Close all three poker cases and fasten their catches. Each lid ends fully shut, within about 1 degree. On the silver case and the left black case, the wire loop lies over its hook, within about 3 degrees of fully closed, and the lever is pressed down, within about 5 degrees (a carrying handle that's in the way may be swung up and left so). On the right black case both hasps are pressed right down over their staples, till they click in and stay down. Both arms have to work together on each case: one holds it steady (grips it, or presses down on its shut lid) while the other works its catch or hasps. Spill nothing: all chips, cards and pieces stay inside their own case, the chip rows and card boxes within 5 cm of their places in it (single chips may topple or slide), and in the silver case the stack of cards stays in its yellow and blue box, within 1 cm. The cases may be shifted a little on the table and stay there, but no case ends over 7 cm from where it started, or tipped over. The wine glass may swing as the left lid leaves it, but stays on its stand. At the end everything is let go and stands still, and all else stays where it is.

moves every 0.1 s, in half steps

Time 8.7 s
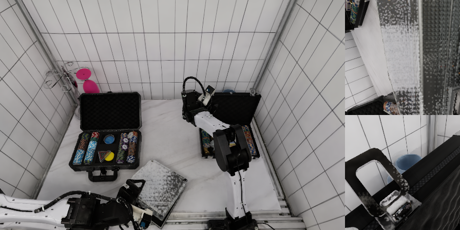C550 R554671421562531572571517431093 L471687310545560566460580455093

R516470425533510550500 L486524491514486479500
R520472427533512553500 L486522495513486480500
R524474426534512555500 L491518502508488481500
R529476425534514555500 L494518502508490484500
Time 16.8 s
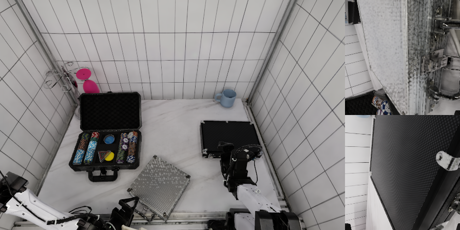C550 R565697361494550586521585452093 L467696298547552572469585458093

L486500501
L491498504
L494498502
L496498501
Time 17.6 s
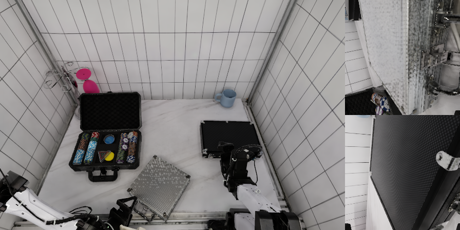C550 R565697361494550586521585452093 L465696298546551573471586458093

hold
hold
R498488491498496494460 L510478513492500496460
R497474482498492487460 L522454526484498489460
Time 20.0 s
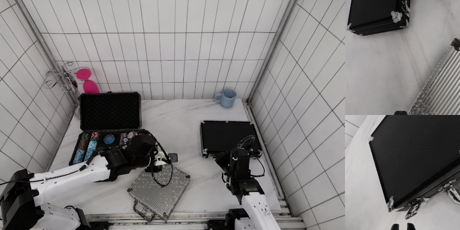C550 R560688352491559580569562463009 L499675343560568541505548413000

R496482508502484473500 L590454562476510465500
R496482508502484473500 L589460561476510465500
R495482506502484473500 L584466557477508467500
R495482506502484473500 L582476555478508471500
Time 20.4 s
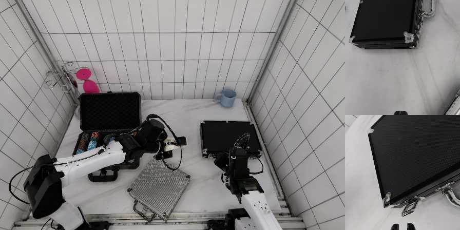C550 R559689352491561579577555467009 L509674352566566535510538408000

R495480506503484470500 L585480556481508472500
R496480508502486473500 L579482551483510475500
R496482508502486473500 L578490549483510475500
R496482508502484473500 L579494551483508475500
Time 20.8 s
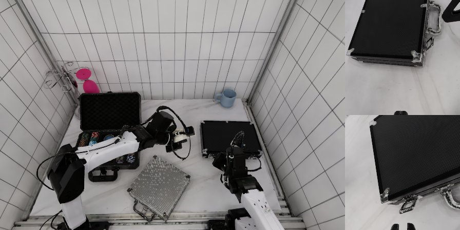C550 R557689351492563577586544473009 L520675362571564529514528405000

R496482508503486475500 L574494547485508476500
R496482508502484473500 L573498550483508475500
R496482508504484472500 L576498553483508475500
R496480508503486475500 L570496550485508476500
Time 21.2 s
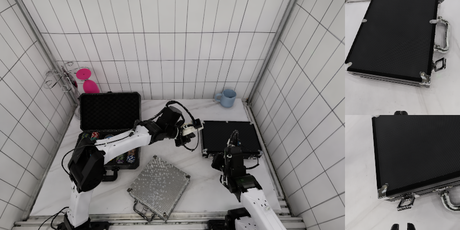C550 R556690351492565576592534480009 L531678370575561525517519403000

R495482506502486473500 L570502550483508478500
R494480509502484473500 L569506548481508479500
R494482509503486475500 L565504546483508478500
R497484510502486473500 L562516546480508480500
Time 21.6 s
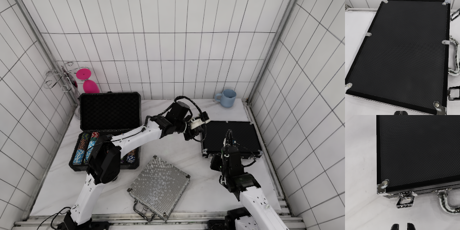C550 R555690351493566575596524487009 L541680378579558522519511402000

R496486511503484470500 L561526544477508480500
R498486511502488476500 L550520532481508482500
R498488514503488478500 L537534522485508486500
R499492516504488479500 L528542517489508488500
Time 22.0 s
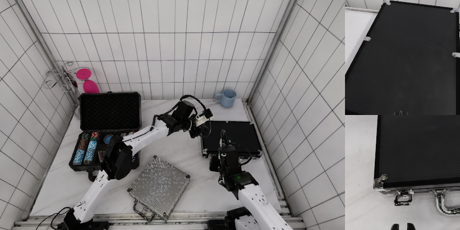C550 R554692350496569572599513493009 L548685384581556519521503402000

R497496520504488479500 L525540516493510488500
R497498522505488481500 L518546511497510490500
R497500525508488481500 L513542508499510488500
R498504527508488481500 L510532507503510488500
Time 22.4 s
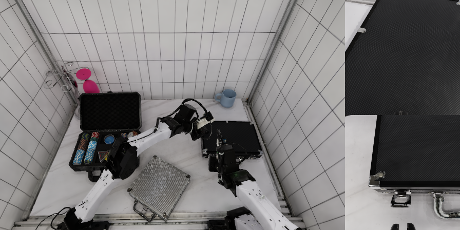C550 R554695352497571571600505499009 L549693385581556517521500402000

R499500521509490486500 L509534506503510488500
R499498516507494490500 L508540507502510489500
R500490513508496494500 L508538507502510489500
R498488511506498495500 L508540507502510489500
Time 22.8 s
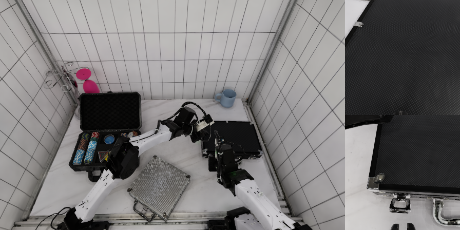C550 R554696353498570571600501502009 L550697385581556517521500402000

R500490510505498496500 L506544505502510489500
R500492510 L505548504502510489500
R499492508 L505550504502510489500
R499492506 L504548502503510490500
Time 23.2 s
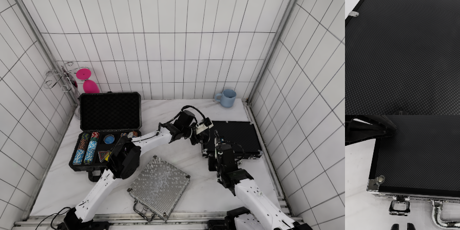C550 R554696353498569572600500503008 L550702385582555517520500402000

R499492506 L502546503501508492500
R498494504 L500554500500508493500
R498494504 L496560498498508497500
R497496502 L495564496494508499500
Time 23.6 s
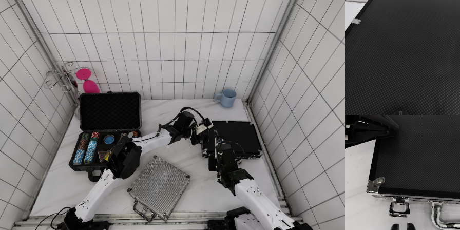C550 R554696354498569572600499503008 L551702386584550518520503402000

R498496501 L494570495494508502500
R500496503 L491576494492508503500
R500496503 L490582493492508503500
R500496503 L487582492491506504500
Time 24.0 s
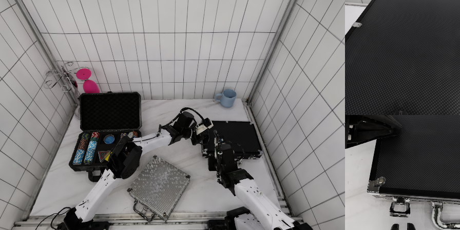C550 R554696354498569573600499503008 L551702386586548519519504402000

R500496503 L486582491489506506500
L486582491489506508500
L484582489487506510500
L484582489487506510500
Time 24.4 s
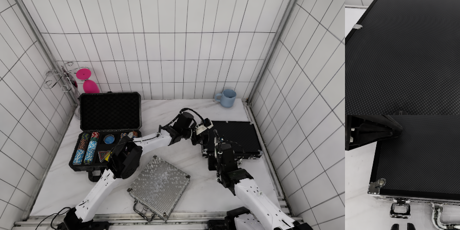C550 R554695354498569573600499503008 L552702386586547519519504402000

L484582489487506510500
L484582489487506510500
L484582489487504512500
L484582489487504512500
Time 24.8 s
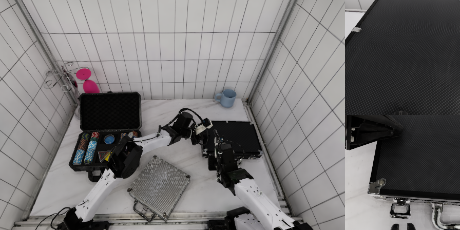C550 R554695354498569573600499503008 L552702386588544517517504402000

L484576489488502514500
L484576489488500514500
L483578488486500515500
R497502510 L483578488486500515500
R496506521 L483578488486500515500
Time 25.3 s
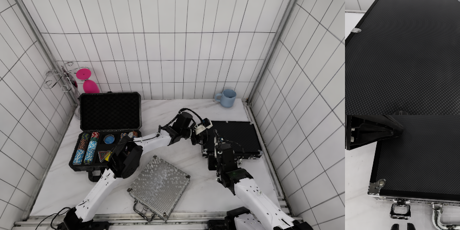C550 R554696355498569572600499503008 L552702386588544517517504401000

R495508529 L483578488486500515500
R495506534 L484578489486500515500
R494504532 L483578488486500515500
R497506532 L483576488486500515500
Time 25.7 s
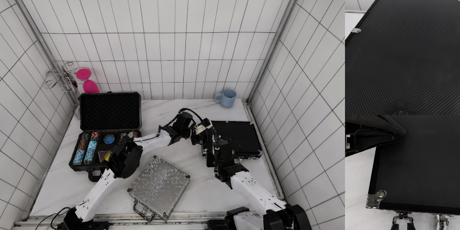C550 R553698359499570571600499503008 L552702386588544517517504401000

R497510522 L483576488486500515500
R498512514 L483578488486500515500
R498512504 L483578488486500515500
R499518496 L484576489488500514500
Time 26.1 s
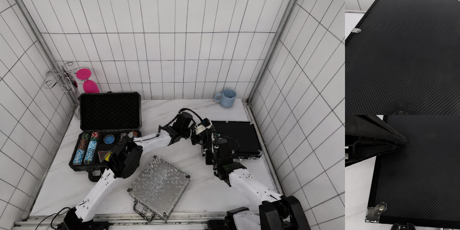C550 R552698362498568574600500503008 L552702386588544517517504401000

R501530484 L483576488488500514500
R502540473 L483578488486500515500
R503546468 L483578488488500517500
R503544465 L483578488488500517500
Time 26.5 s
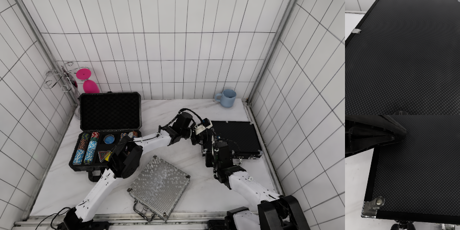C550 R553702360498568573600500503008 L552702386588544517517504401000

R503544468 L483576488488500517500
R501546469 L483578488486500515500
R501550472 L483578488486500515500
R500550477 L483576488486500515500
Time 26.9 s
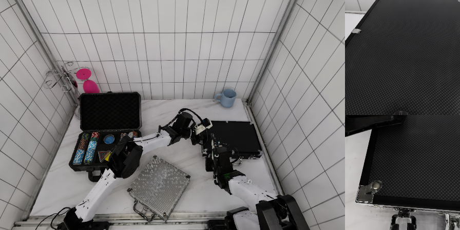C550 R553706358498567574600500504008 L552702386588544517517504401000

R502554483 L483578488486500515500
R502552489 L483578488486500515500
R502548493 L483578488486500515500
R503544498 L483576488488500517500
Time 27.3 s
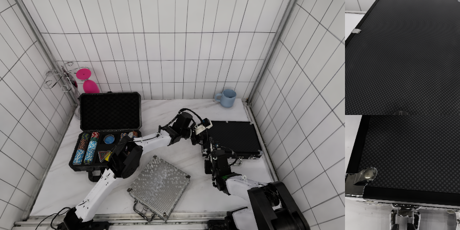C550 R553713358498569573600499504008 L552702386588544517517504401000

R504534505 L483578488488500517500
R505530506 L483578488486500515500
R504522509 L483578488486500515500
R504512515 L483578488486500515500
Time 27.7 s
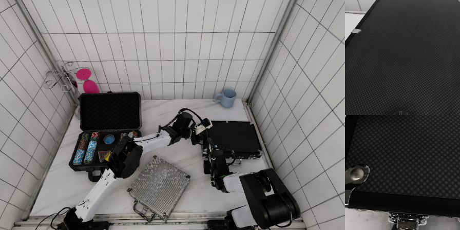C550 R552717359498569572600499504008 L552702386588544517517504402000

R502504516 L483576488486500515500
R499498518 L483578488486500515500
R499496518 L483578488485500516500
R499496518 L484576485485500516500
